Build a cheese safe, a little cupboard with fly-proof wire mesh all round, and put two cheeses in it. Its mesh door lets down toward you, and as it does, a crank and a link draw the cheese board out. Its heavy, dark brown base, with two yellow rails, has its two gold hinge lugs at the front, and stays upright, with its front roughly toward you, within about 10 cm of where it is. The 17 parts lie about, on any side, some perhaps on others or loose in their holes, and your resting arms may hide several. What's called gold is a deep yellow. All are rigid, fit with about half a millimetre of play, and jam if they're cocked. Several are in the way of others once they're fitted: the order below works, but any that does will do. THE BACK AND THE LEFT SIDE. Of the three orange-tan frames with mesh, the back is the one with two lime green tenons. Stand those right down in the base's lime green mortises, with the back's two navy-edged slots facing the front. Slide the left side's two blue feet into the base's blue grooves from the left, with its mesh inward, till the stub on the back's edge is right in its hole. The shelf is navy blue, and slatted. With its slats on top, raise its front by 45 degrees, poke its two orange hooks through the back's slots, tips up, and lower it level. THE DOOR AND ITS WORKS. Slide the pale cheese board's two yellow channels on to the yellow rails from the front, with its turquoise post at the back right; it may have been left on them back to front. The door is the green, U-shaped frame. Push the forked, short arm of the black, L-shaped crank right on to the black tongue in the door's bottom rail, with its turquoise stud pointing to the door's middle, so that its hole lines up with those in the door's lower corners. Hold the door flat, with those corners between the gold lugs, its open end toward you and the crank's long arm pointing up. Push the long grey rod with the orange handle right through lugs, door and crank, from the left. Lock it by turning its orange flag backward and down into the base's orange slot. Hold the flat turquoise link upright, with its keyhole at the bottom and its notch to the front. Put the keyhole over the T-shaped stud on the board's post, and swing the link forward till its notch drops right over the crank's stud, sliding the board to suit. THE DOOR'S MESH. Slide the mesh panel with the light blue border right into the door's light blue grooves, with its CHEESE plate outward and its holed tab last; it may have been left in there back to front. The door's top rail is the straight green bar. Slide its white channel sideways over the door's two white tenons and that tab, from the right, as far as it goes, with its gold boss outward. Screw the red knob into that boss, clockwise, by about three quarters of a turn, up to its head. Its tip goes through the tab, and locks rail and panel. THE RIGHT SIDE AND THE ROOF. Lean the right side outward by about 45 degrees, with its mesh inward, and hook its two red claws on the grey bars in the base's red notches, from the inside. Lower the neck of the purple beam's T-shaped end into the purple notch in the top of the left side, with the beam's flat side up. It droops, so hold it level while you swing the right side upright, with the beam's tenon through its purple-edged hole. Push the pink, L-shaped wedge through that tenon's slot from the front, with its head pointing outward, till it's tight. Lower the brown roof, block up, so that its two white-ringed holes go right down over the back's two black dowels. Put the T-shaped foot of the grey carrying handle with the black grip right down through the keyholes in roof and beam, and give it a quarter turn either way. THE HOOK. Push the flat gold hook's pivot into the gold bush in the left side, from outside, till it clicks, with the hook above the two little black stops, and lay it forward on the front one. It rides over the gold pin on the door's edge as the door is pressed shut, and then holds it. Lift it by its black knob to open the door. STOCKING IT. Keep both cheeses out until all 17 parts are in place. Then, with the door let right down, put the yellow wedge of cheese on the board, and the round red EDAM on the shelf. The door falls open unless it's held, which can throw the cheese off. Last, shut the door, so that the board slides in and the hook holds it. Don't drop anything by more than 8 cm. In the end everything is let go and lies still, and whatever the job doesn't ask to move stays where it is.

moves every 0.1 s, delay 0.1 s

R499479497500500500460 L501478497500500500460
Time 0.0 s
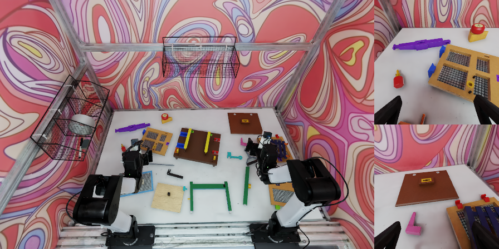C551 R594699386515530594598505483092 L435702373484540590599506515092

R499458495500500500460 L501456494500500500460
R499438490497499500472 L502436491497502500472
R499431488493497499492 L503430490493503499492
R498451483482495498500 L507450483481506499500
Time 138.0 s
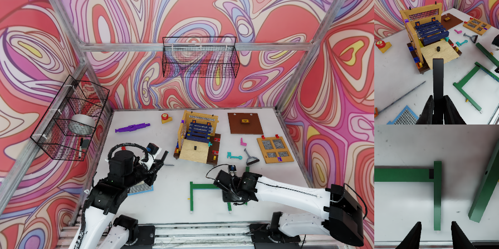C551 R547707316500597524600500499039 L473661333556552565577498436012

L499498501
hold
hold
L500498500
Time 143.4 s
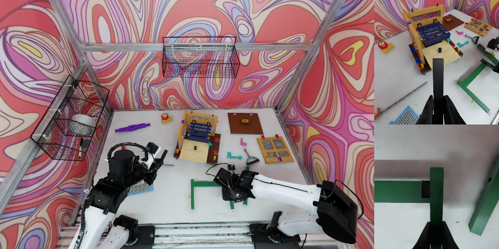C551 R548712319501597522600499500014 L473660333555551566577499437012

R496493503502500503490
R497496502
hold
hold
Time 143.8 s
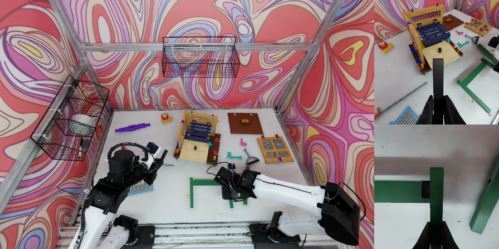C551 R547710319499597524600501500014 L473660333555551566577499437012

hold
R497496501499493500490
R494492501499485500490
R491489501499478501490
R490488500499474501490
R490488499499472501490
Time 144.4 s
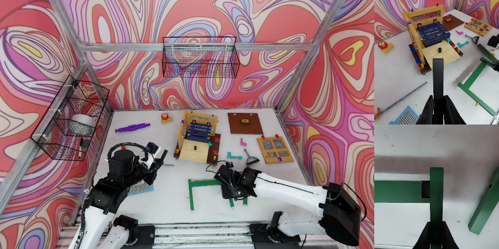C551 R546707320495597523599502513014 L473660333555551566577499437012

R490488499499471501490
R490488498499470501490
R489487498500470501490
R489487497501469502490
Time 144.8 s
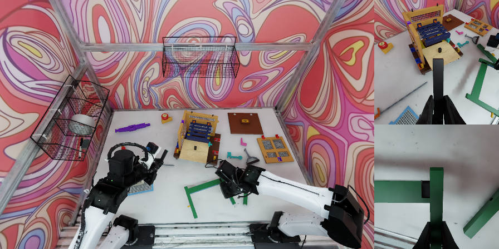C551 R543703321489597521593503537014 L473660333555551566577499437012

R489487497501469502490
R489488497502469502490
R488487498503470502490
R487488497503470503490
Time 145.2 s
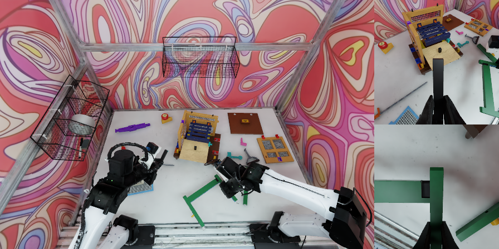C551 R541699321483597520582503558014 L473660333555551566577499437012

R487487498503470503490
R487487498504470504490
R487486498505470504490
R487486497505470504490
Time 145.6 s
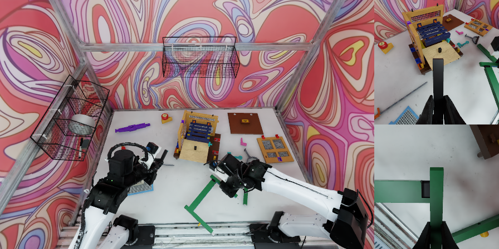C551 R539696321476595518564501577014 L473660333555551566577499437012

R486485497506470504490
R486486497506470505490
R486486496506470505490
R486486497507470505490
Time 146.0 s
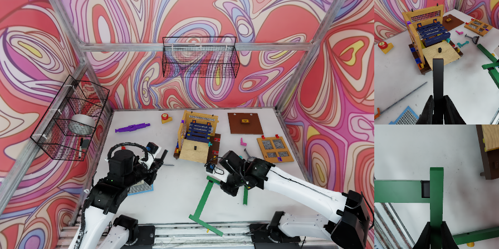C551 R536692322470594517543497590014 L473660333555551566577499436012

R485485497508470505490
R485485496508471505490 L500501489500507501490
R485485496509471506490 L499503479499514502490
R485485497509471506490 L503505471499520502490
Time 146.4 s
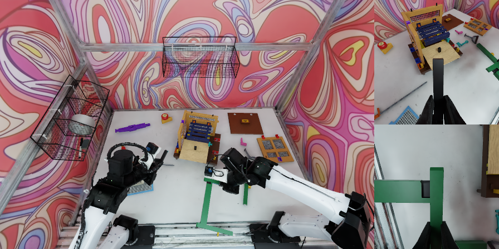C551 R534688322464592516519491598014 L472661333556552565576499435012

R485485497510471506490 L510505466499525503490
R484484498510471507490 L519507463499529502490
R484484498511471507490 L522507463498530502490
R483483498512472508490 L523508464498529501490
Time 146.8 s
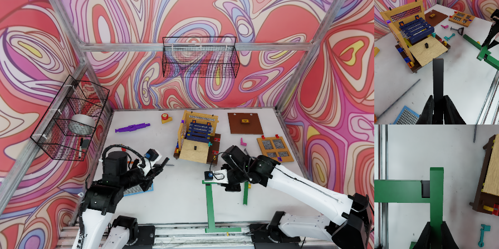C551 R532684322458589514492481598014 L474661324568554550559502419012

R483482498512472508490 L523508465498528501490
R483482498513472508490 L524507465498528500490
R482481499513472508490 L524505465498528500490
R483482498514472508490 L525504467498527499490
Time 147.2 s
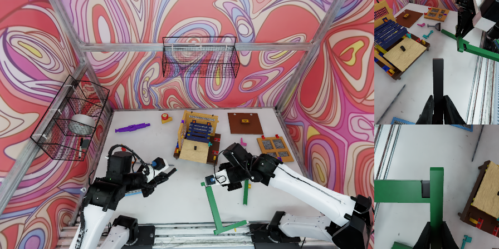C551 R529681322452587513474471592014 L480663317576556533539502408012

R483482498514473508490 L525504467498526499490
R483483498514473508490 L526503467498526498490
R483482498515473508490 L526503468498525498490
R483481498515474509490 L527502469498525497490
